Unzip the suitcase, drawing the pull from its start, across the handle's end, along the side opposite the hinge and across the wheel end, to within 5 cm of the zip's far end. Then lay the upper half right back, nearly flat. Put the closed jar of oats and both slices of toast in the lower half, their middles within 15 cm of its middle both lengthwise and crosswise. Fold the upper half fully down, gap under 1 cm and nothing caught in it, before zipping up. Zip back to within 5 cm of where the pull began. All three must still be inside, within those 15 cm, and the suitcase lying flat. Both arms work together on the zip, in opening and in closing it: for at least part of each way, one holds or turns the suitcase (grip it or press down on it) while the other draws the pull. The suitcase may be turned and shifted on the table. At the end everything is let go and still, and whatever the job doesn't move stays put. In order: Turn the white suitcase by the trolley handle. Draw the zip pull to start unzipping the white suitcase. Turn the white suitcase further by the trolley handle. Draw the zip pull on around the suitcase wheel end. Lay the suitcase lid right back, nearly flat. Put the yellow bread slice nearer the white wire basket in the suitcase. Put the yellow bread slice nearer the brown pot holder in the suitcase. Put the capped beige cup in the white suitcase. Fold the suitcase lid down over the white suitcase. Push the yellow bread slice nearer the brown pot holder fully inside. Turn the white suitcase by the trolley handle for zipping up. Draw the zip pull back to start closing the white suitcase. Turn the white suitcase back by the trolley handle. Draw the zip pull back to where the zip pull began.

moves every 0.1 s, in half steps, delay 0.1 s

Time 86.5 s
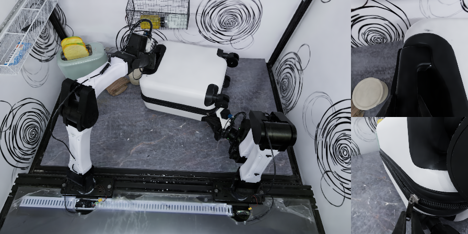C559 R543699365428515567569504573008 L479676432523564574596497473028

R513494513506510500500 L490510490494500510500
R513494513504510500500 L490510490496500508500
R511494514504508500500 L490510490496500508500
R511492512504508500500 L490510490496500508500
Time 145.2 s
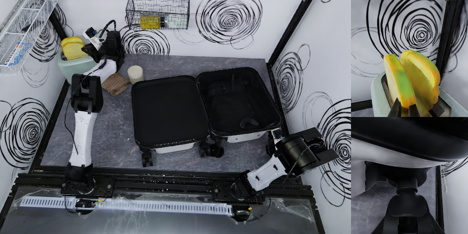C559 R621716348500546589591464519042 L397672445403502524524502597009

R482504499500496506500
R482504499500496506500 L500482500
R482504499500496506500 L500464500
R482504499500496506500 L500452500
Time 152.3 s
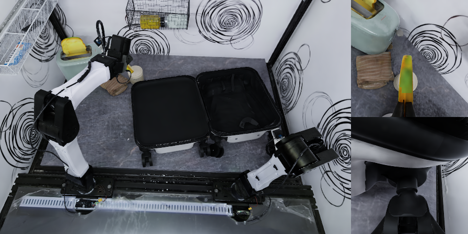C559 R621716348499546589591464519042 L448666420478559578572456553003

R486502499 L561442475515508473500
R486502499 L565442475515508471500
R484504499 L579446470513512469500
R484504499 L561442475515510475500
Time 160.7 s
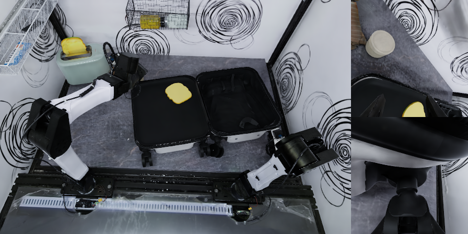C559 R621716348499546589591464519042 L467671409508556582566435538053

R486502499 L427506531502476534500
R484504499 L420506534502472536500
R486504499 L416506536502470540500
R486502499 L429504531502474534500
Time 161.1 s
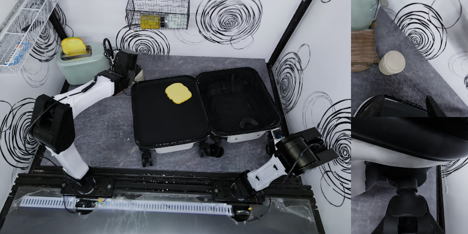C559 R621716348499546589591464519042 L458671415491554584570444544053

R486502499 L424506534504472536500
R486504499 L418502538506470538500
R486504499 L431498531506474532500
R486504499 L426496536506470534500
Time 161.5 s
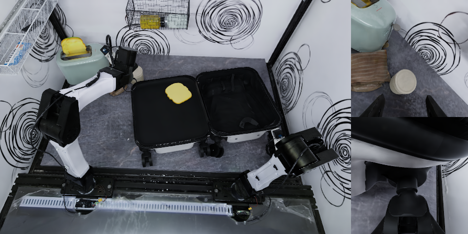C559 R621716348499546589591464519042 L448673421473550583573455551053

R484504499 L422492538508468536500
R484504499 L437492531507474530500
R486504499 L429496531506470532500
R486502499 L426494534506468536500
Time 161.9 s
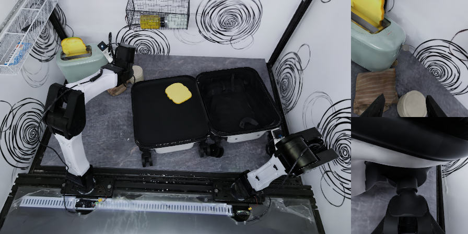C559 R621716348499546589591464519042 L439673428457542580573463558053

R486502499 L416492546508462542500
R486502499 L410496544506458544500
R486502499 L410496542502458546500
R486502499 L412492538502458544500
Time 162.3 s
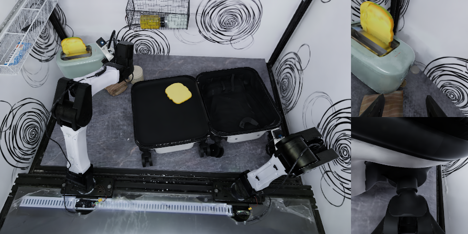C559 R621716348499546589591464519042 L429673436439531573569474568054

R486504499 L414488536500456544500
R486502499 L414488536498456544500
R486504499 L417490532496456542500
R484504499 L425494526494460538500
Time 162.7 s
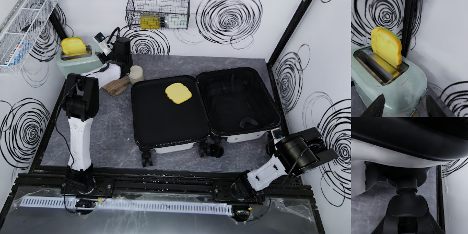C559 R621716348499546589591464519042 L417673445422515561559486579054

R486504499 L439494517493466530500
R486504499 L450494510493472522500
R486502499 L458492506493478518500
R486504499 L464496506493482514500
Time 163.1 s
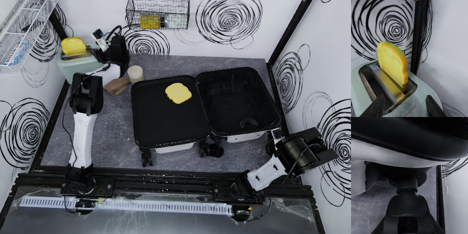C559 R621716348499546589591464519042 L408672450413504548548496587054

R486504499 L468504506492486510500
R486504499 L474510505492488508500
R484504497 L476514505492490508500
R486504499 L478514505492490506500
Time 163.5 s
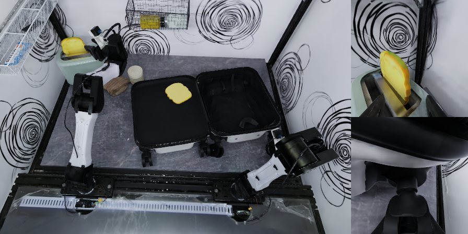C559 R621716348499546589591464519042 L404670451410499543543499590054

R486502499 L478516505492490506500
R486502499 L480514505494492506500
R484504497 L486514501494494504500
R486504499 L490518498494496502500
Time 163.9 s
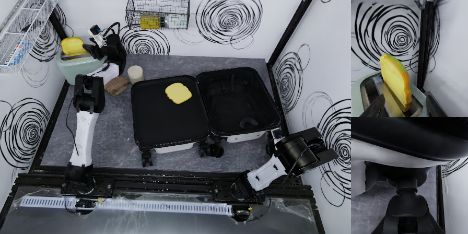C559 R621716348499546589591464519042 L402670452408497540540500592054

R486502499 L494516498494496502500
R486502499 L494516500494498500500
R486504499 L494516500
R486502499 L496518500
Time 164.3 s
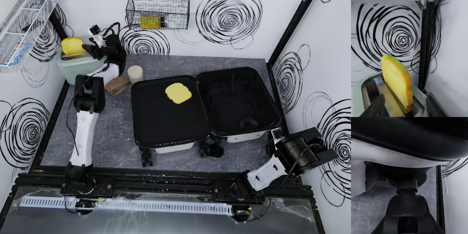C559 R621716348499546589591464519042 L401670452408496539539501592054

R486502499 L496516500
R486504499 L498514500
R486504499 L498510500
R486504499 L500506500
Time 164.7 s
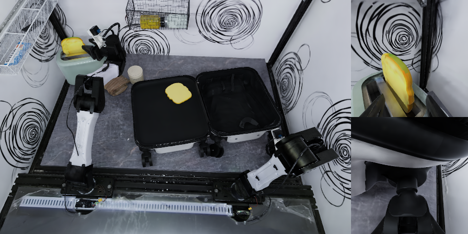C559 R621716348499546589591464519042 L401671452408497538538503592054

R486504499
R486504499
R486504499
R486504499 L482502507
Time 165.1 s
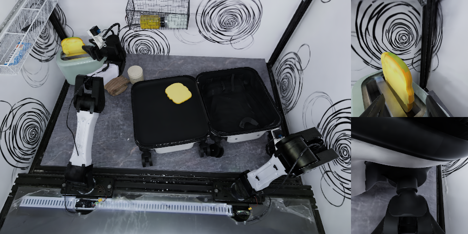C559 R621716348499546589591464519042 L400672452408497538538503592054

R484504497 L471502511
R484504497 L469500514
R486504499 L467500518
R488502499 L475502519
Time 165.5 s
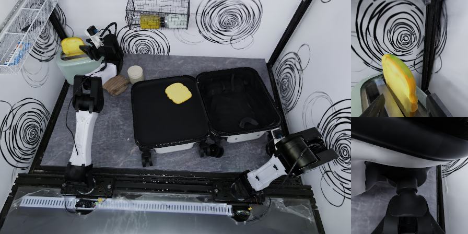C559 R621716348499546589591464519042 L396672453407498536536502593054

R486502499 L483502519
R486504499 L489502519
R486504499 L489502519
R486502499 L489502519
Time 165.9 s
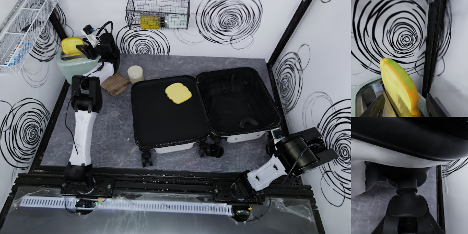C559 R621716348499546589591464519042 L393672454407498536536502593054

R486504499 L487502517
R486504499 L487502517
R486504499 L493502514
R484504497 L499504512
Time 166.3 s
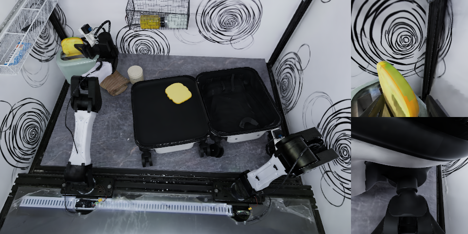C559 R621716348499546589591464519042 L390672455407498536536502593054

R486504499 L502504510498504502495
R486502499 L504504510498504502495
R486502499 L504502510498504502494
R486504499 L502502508498504502494
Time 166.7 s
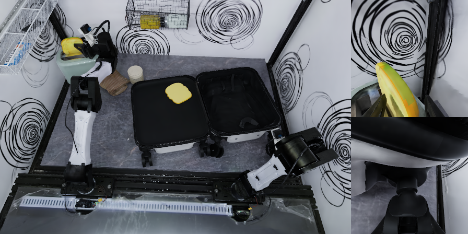C559 R621716348499546589591464519042 L390672455407497536536502593049

R486502499 L502504508496504502494
R486502499 L502502504496502502494
R486504499 L502502502498500502494
R486502499 L500504500498500500494
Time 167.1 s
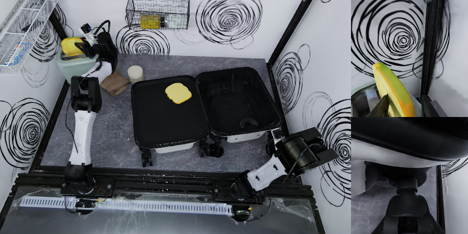C559 R621716348499546589591464519042 L390672456408497538538502593041

R486502499 L500504500498500500494
R486504499 L500504500498500500494
R486504499 L500504500498500500494
R486504499 L500504498498500500494
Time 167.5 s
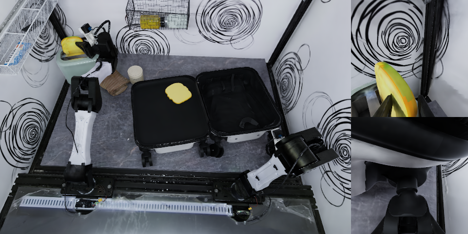C559 R621716348499546589591464519042 L390672457408497538538502592032

R486502499 L500504498498500500494
R486502499 L500504498498500500494
R486504499 L500504498498500500494
R486504499 L500504498498500500494
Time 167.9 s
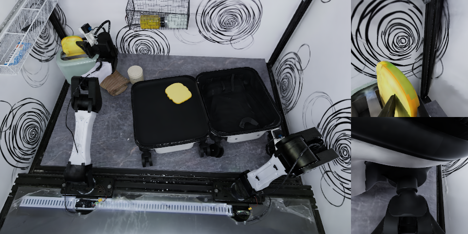C559 R621716348499546589591464519042 L390672457408497538538502592024

R486504499 L500504498498498500494
R486502499 L500504498498498500494
R486504499 L500504498498498500494
R486504499 L500504498498498500494
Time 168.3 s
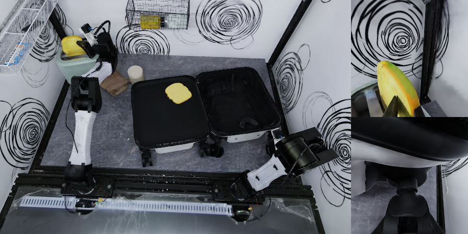C559 R621716348499546589591464519042 L390672457408497538538502592017

R486502499 L500502500498500500495
R486502499 L500502500498500500495
R486502499 L500502500498500500507
R486504499
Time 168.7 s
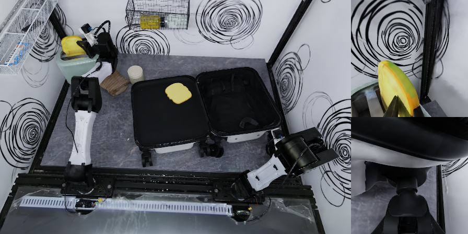C559 R621716348499546589591464519042 L390672457408497538538502592017

R486504499
R486502499
R486502499
R486502499
R486504499
R486502499
R486502499
R486502499
R486502499
R486502499
R488502499
R488502499 L500482500
R486502499 L500462500
R486504499 L500450500
R486504497 L500438500
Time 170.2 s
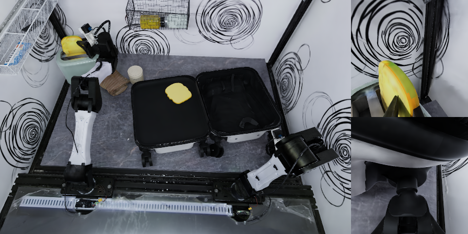C559 R621716348499546589591464519042 L390672457408497538538503592016

R486502499 L500428500
R486504499 L500420498506500500500
R486504497 L500412498510500500500
R486504499 L500402496514502499500
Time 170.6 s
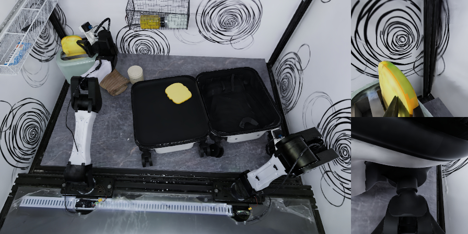C559 R621716348499546589591464519042 L390672457407500537537509592016

R486504499 L500396496518502501500
R486504499 L500388496520502501500
R486504499 L500382496522502501500
R486504499 L500374496524502501500
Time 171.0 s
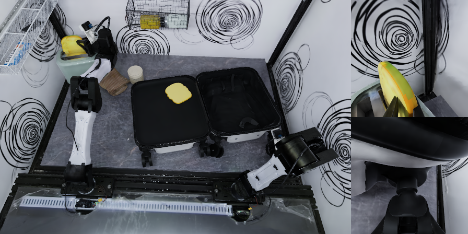C559 R621716348499546589591464519042 L390672457407502537537514592017

R486502499 L500376494528502501500
R486502499 L500376494532502500500
R486502499 L500376492534500500500
R486504499 L500376492536502500500
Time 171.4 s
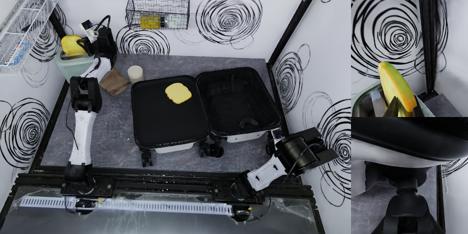C559 R621716348499546589591464519042 L390672457407503538537518591017

R486502499 L500376492536502500500
R486502499 L500376494536502500500
R486502499 L500378492536500498500
R488502499 L500386492536500498500
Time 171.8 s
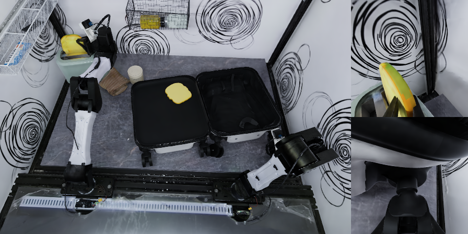C559 R621716348499546589591464519042 L390669458407502537537518591017

R488502499 L506414492532502498500
R486502499 L512450495524504497507
R486504497 L516482499516504497500
R486504497 L512520507504504498507
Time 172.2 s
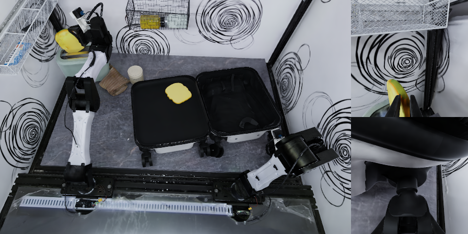C559 R621716348499546589591465519042 L388652456407496536536503593013

R486502499 L505554514492502498500
R486502499 L497566516486500499507
R486502499 L500500500500500500500
R486502499 L500500500500500500507
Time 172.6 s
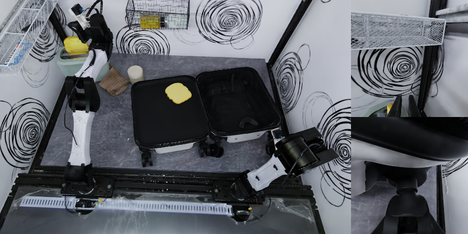C559 R621716348499546589591465519042 L390648455407495537538496593010

R486504499
R486504499 L500500500500500500507
R486502499
R488502499 L500500500500500500507
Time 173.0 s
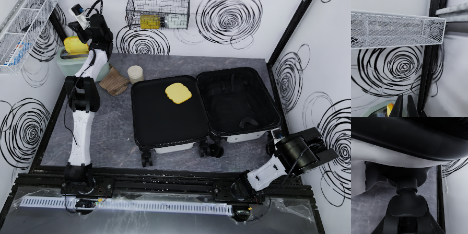C559 R621716348499546589591465519042 L390648455407495537538496593007

R488502499
R486504499 L500500500500500500507
R486504497
R486504497 L500500500500500500507
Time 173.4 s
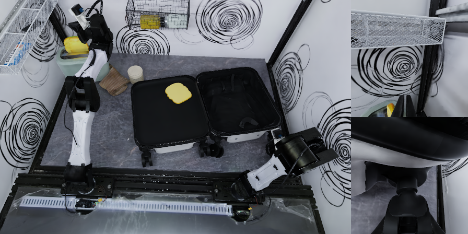C559 R621716348499546589591465519042 L390648455407495537538496593004

R486502499
R486504497 L500500500500500500507
R486504499
R486502499 L500500500500500500507
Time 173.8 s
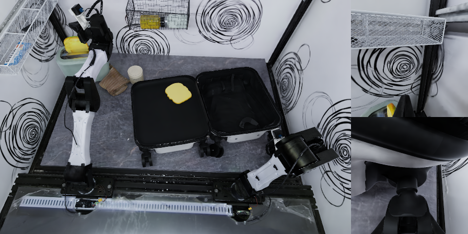C559 R621716348499546589591465519042 L390648455407495537538496593001

R486504499
R486502499
R486502499
R486502499
R486502499
R486502499
R488502499
R488502499
R486502499 L518504491494500500540
R486504497 L537510484488500501540
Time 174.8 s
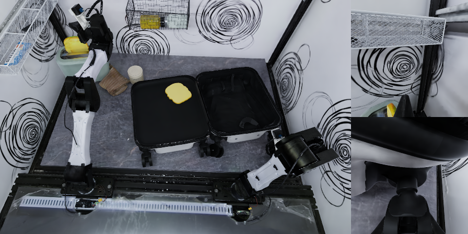C559 R621716348499546589591465519042 L390648455407495538538497593009

R486504499 L551520482486500501536
R486502499 L555510475492498500515
R486502499 L545508476500496500508
R486502499 L531514476504492500500
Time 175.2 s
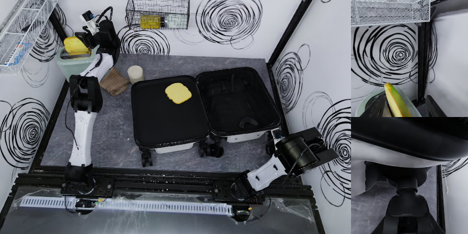C559 R621716348499546589591465519042 L399657456409498542541506591053

R488502499 L519520481506492500500
R488502499 L511528483506492500500
R488502499 L507528488504492500500
R486504497 L504536490500492500500
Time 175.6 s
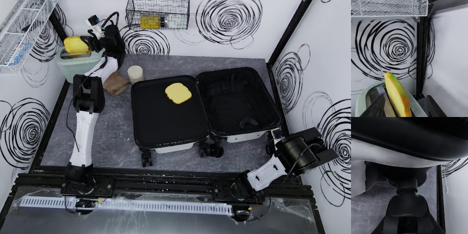C559 R621716348499546589591465519042 L403660454409497541541503591053

R486504497 L502544492498494500500
R486504497 L502556494494494500500
R486504499 L502556496492494500500
R486504499 L502550498492494500500
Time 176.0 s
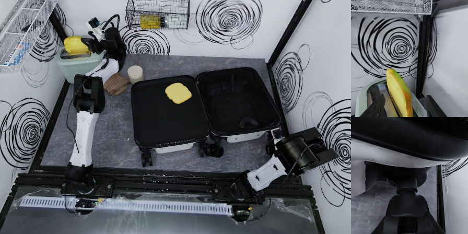C559 R621716348499546589591465519042 L403662453408496540540500592053

R486504499 L502550498494496500500
R486502499 L502552496494496500500
R486502499 L502554496492496500500
R486502499 L502554498492496500500
